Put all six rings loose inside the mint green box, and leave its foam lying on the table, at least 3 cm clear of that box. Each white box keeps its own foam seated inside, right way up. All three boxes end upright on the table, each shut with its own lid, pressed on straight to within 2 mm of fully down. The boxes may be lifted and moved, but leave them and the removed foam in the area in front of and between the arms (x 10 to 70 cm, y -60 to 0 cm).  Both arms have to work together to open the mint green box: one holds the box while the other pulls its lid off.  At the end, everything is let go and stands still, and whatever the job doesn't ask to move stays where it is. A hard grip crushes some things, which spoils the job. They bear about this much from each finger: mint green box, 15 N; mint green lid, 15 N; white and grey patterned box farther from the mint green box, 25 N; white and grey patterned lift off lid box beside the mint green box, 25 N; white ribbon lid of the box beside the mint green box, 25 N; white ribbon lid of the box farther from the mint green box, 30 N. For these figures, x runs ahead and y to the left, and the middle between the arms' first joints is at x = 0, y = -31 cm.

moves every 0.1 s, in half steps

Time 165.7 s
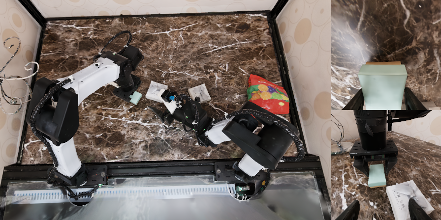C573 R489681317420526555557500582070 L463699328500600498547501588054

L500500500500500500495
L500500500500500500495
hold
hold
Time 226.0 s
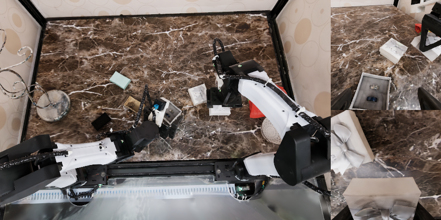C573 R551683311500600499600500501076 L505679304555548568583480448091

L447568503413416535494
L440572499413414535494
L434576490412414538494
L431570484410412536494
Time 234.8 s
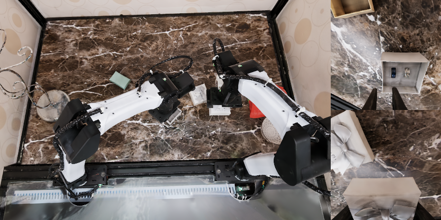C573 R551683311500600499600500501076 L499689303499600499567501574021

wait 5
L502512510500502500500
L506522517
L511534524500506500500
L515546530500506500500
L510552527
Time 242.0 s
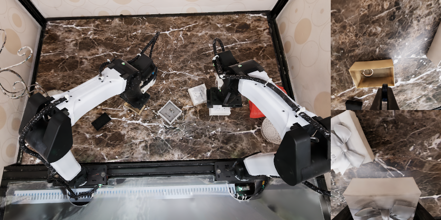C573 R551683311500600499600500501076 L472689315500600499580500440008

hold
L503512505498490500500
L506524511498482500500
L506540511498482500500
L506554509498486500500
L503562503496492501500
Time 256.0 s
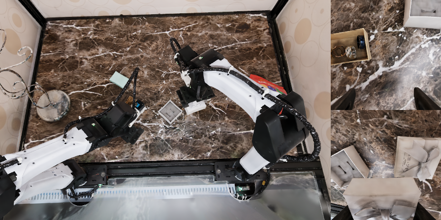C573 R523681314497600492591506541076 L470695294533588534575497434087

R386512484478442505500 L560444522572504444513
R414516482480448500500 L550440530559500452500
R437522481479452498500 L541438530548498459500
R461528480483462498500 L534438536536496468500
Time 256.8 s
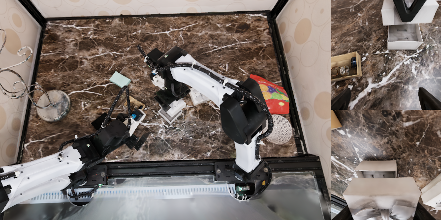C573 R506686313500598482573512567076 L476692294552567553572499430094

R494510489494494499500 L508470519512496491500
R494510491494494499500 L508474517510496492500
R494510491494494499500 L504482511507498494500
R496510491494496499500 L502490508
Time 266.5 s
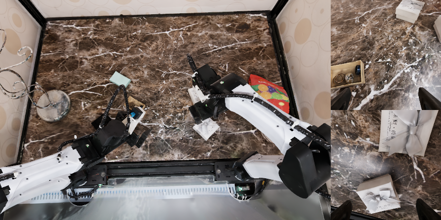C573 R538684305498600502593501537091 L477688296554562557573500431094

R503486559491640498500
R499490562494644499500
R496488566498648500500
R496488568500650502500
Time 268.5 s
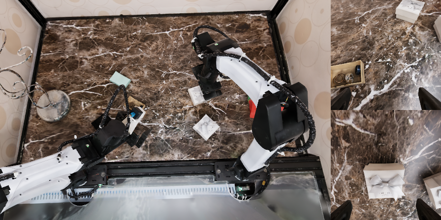C573 R537683328499600500532500405091 L477688296554562557573500431094

hold
hold
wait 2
R494518499498498498500 L524500505507502494500
R487536497497496497500 L549500508514504487500
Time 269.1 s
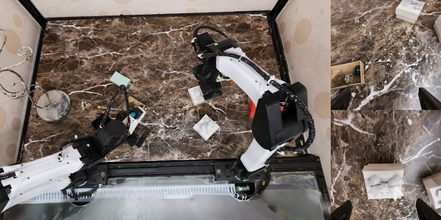C573 R537684328500600499532499405091 L478689296554562557573500431094

R487558497 L575494514522504479500
R492572500 L589482522530504469500
R493566495 L580464528531500465500
R492554500 L568452530531498465500
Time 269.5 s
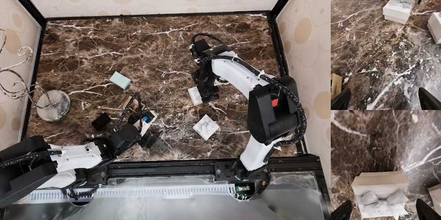C573 R537693328501600496532496405091 L488695296559558557569501427094

R490532502 L546442525526498470500
R490518502 L530448518519498475500
R491512498 L513462512513496485500
R495512495 L505478505509498492500
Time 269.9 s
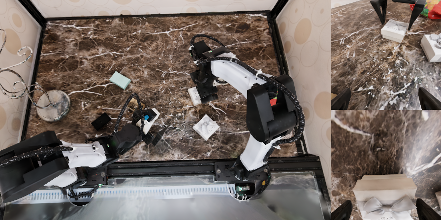C573 R536695329500600498532498405091 L493690299565545561569500428094

R496512493500498498495 L503488503505498497500
R496512491500498498495 L502492502
R498510492500498498494 L500494500
R499506494500498498494 L500496500
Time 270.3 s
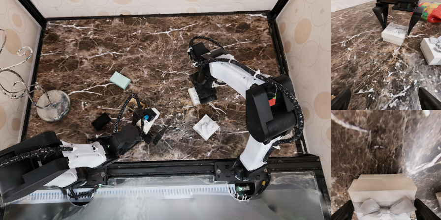C573 R536696328500600498532498405084 L494688300565543563570500428094

R500502500500500500494
R502500502500500500494
R502500500500500500494
R502500500500500498494
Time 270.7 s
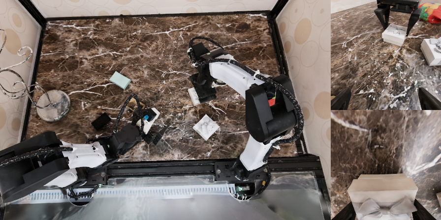C573 R536697328500600498533498405076 L494688300565543563570500428094

R502500500500500498494
R502500500500500500495
R502500500500500500495
hold
R502500500500500498507
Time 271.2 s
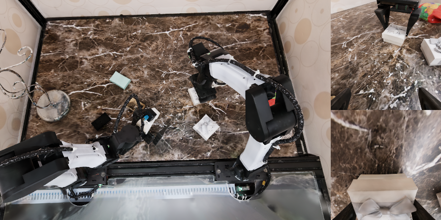C573 R536697328500600498533498405075 L494688300565543563570500428094

hold
hold
hold
R497482497500498500500 L507504496
R490466492 L516506497
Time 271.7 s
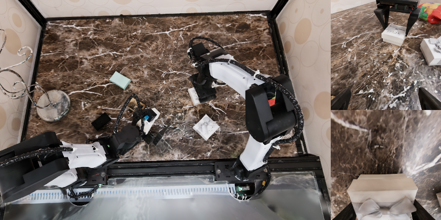C573 R536697328501600498533498406075 L494688299565543563569501428094

R464458475495484507500 L519516502
R436452461493472516500 L519524512
R409452450491460524500 L515514513
R393454441488454531500 L511500512501496494500
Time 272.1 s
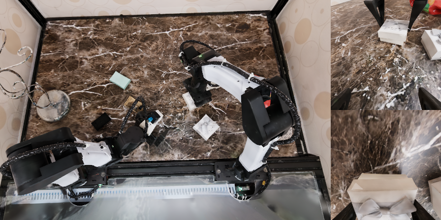C573 R528695321499600492545493411075 L495693299564546562569502427094

R398454444491456533500 L511484512502496491500
R407458450490462531500 L510486510502498491500
R421464458492468528500 L508490509503498493500
R427466465493472526500 L506492509501498494500
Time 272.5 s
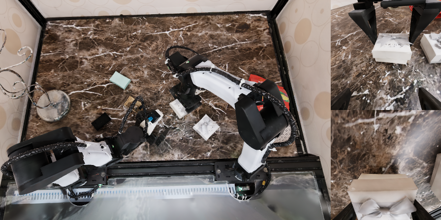C573 R516692313492599486561494421075 L496692299565544562569501427094

R441476472495476524500 L506496507
R453484480494480522500 L503496505
R467488489496486517500
R475488497497492515500
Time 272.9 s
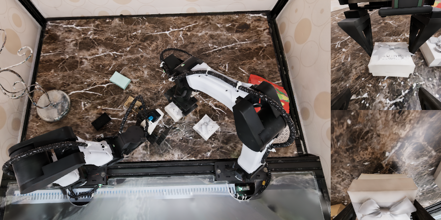C573 R512692310488598483567495426075 L497691300566542563569500428094

R477488499499494513500
R480488500500494510500
R480488500500496510500
R480488500500496510500
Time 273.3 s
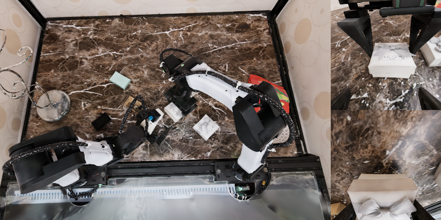C573 R511692310487598482568495427075 L497691300565542563569500428094

R482488502500496510500
R486490503502498508500
R491494504
R497496503
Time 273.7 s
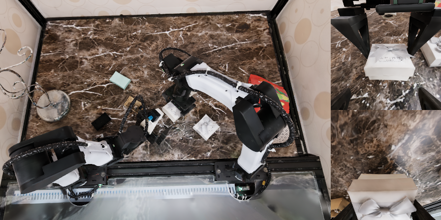C573 R509691310484597482569498428075 L497691300565542563569500428094

R498496502
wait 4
L509516504502502500500
L520528508503504495500
L530534516503504495500
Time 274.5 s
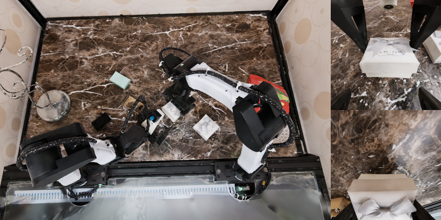C573 R509691310484597482569498428075 L497697301564545562569500428094

L540518522506506489500
L542494526509504486500
L540488524510504488500
L526486515509504492500
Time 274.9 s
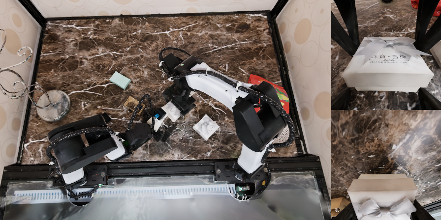C573 R509691310484597482569498428075 L503700304566542562569498427094

L516488507505504495500
L507492503503504497495
L504494499504502499495
L504494499504502499494
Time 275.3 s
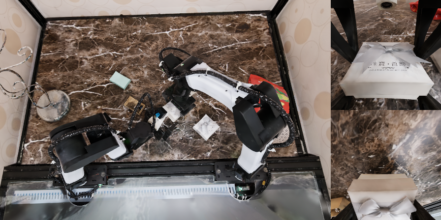C573 R509691310484597482569498428075 L503699305567541562568498427089

L504496499504502499494
L504496499504502499494
L502498500502502502494
L502498500502502502494
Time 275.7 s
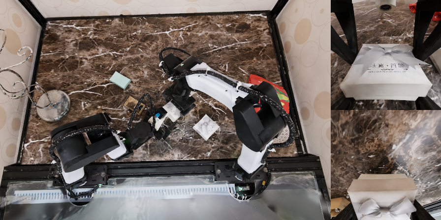C573 R509691310484597482569498428075 L504699305568539562568499427080

L502500500500502500494
L502498500500500500494
L502498500500500500494
L500500500500500500494
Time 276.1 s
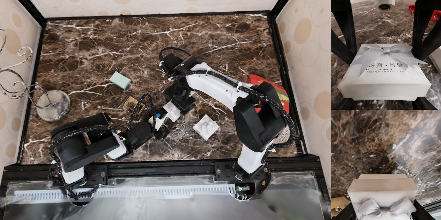C573 R509691310484597482569498428075 L504699305568539562568499426072

L500500500500500500494
L500500500500500500494
hold
hold
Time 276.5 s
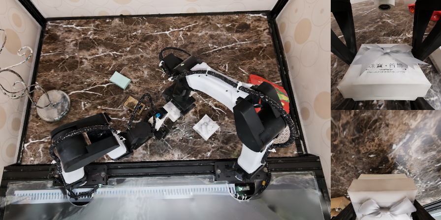C573 R509691310484597482569498428075 L504698305568539562568499426068

hold
L500500500500500500507
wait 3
R502490502
R505480503
R505468505
R508462507
R510456508
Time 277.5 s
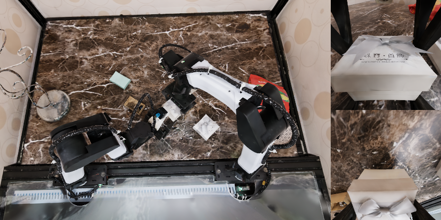C573 R509686311484597483569499428075 L504698305568539562568499427068

R513452505
R525458503498492498500
R543468499497486497500
R578490493502470491500
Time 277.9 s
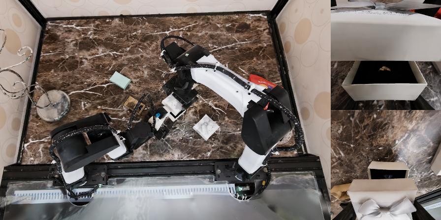C573 R511679313482597485572502431075 L504698305568539562568499426068

R604506490506454489500
R638520486513436485500
R661530486517420482500
R661532490519416482500
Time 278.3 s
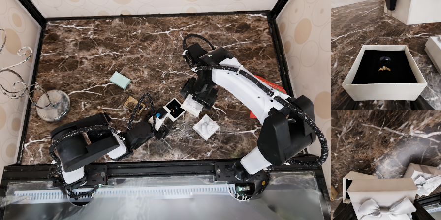C573 R530679311490599488587503451075 L504698305568539562568499426068

R649528498521414483500
R621526502519420486500
R605526502516428488500
R578524501510442490500
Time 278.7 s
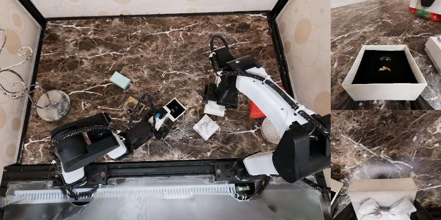C573 R547681311496600496598503479075 L504698305568539562568499426068

R560522501506454490500
R535520501503468493500
R522518497501480494500
R516518497499490494500
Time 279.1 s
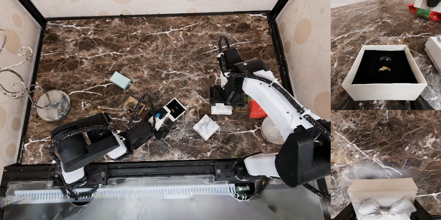C573 R553681312498600500600502497075 L504698305568539562568499426068

R513516495497494497500
R513516493497496497500
R512516491495498497500
R511514494
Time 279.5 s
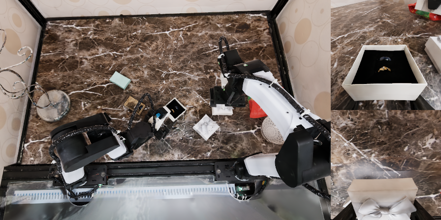C573 R554682312499600500600501499075 L504698305568539562568499426068

R506508499
R502506500
R502506498
R502506498
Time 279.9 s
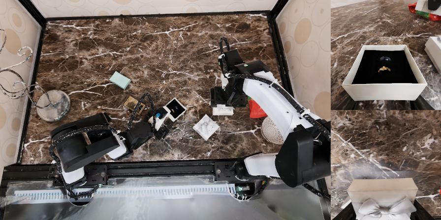C573 R555683312500600500600500499075 L504698305568539562568499426068

R500504498
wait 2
L500510500
L500520500
L500518500500500500527
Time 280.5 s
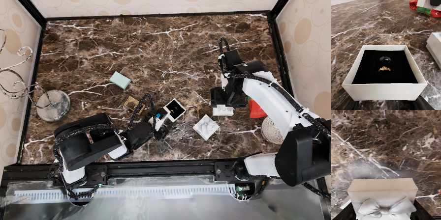C573 R555683312500600499600500499075 L503701305567541561568500426073

L502504502502500498527
L504494501501500496516
L502496502
L502496502
L502496502
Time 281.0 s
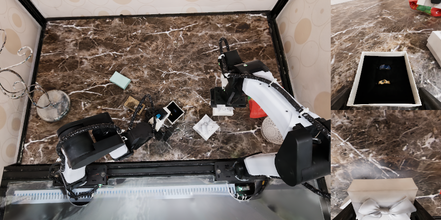C573 R555683312500600499600500499075 L504701305568540562567500426094

hold
hold
L497480497
L492462493
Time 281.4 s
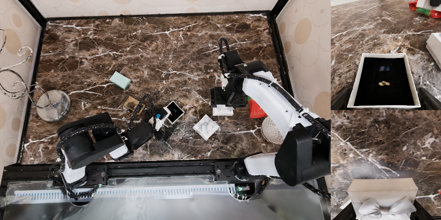C573 R555683312500600499600500499075 L504700305568539562567499426094

L488434490
L483416487498496502500
L482440492485480514500
L482478492471464527500
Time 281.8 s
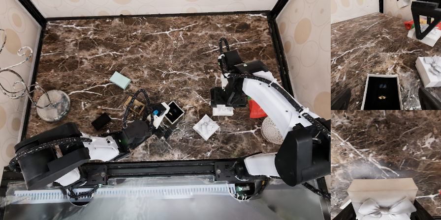C573 R555683312500600499600500499075 L505683304569535564569496428094

L482516500452444535500
L471538508441428539500
L455550512430418536500
L445552512425412533500
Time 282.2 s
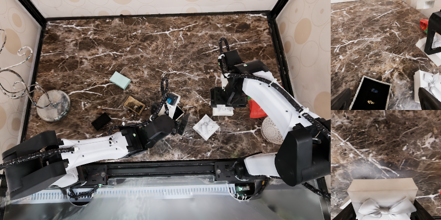C573 R555683312500600499600500499075 L512679307548556568586485451094

L441560509421410531495
L439562503419410532495
L436558497418410530494
L433550494418410528494
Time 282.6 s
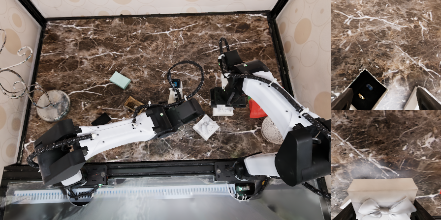C573 R555683311500600499600500499075 L515682311523578558597479489088

L433548486418412526494
L437546475417414524494
L437544466420420519494
L440540460425426514494
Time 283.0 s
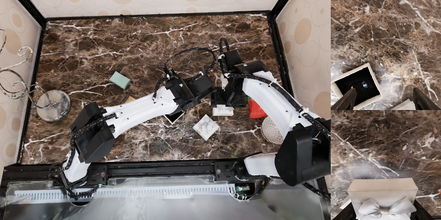C573 R555683311500600499600500499075 L515687316503596529591485540078

L441532455434436508494
L449526456444444504494
L458520458456456503494
L468516464466466503494
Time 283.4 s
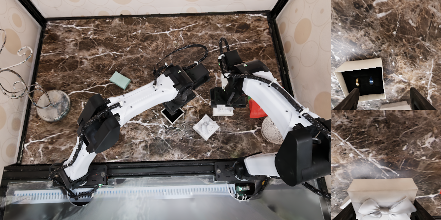C573 R555683311500600499600500499075 L512690315503600509578492562071

L470510468475478507494
L471508471482486510494
L470506476485492514494
L469506478486494513494
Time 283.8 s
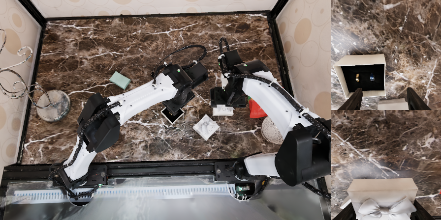C573 R555683312500600499600500499075 L513691314506600504573493568061

L467506481487494515494
L465506481489496515494
L468506482491496514494
L474504485492498512494
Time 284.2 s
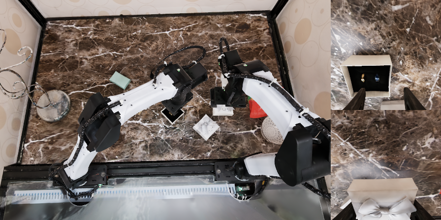C573 R555683312500600499600500499075 L511691312502600501572498570052

L481504488494498510494
L486502493497500505494
L493500497498500502494
L498498500500500500494
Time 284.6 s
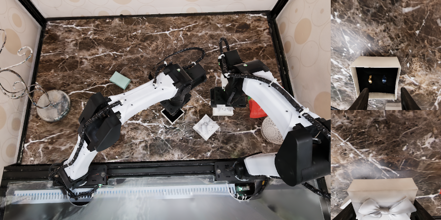C573 R555683312500600499600500499075 L509692311499600498571502570044

L498498500500500500494
L500498500500500500494
L502498502502500500494
L502498502502500500494
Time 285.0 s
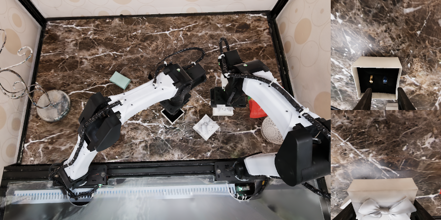C573 R555683312500600499600500499075 L509692311499600498571502570036

L502500502502500500494
L502500502502500500494
L502500502502500500494
L502498502502500500494
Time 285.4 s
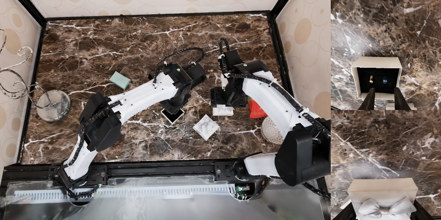C573 R555683312500600499600500499075 L509692311499600498571502570026

L502498502502502500495
hold
hold
hold
L504512499
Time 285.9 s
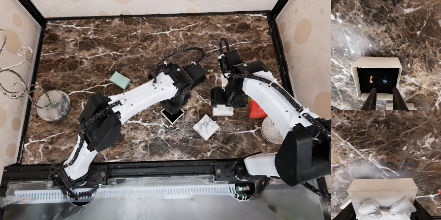C573 R555683312500600499600500499075 L509692311499600498571502570023

L507524496500504498500
L505534495
L503538493498506500500
L503538493
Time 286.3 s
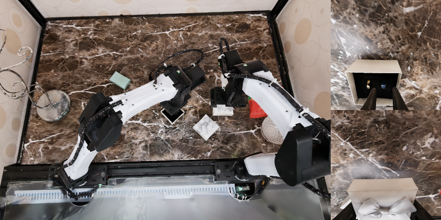C573 R555683312500600499600500499075 L509694311500600499571501570023

L503538493
L500532492
L500524492
L500518492
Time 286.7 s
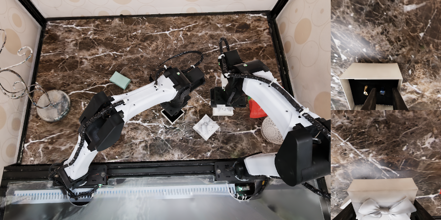C573 R555683312500600499600500499075 L509697312500600499572500570023

L500516492
L500516492
L500516492
L498516492498502502495
L498512492498502502495
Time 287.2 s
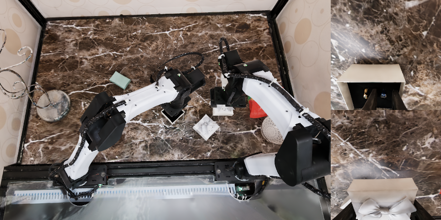C573 R555683312500600499600500499075 L509698311499600499573501569020

L499504496498500500494
L500500500500500500494
L500498502500500500494
L500498502500500500495
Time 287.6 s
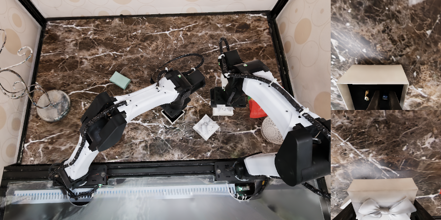C573 R555683312500600499600500499075 L509699310499600499573502568011

L500498502500500500495
L500498502500500500495
L500498502500500500495
L500498502500500500495
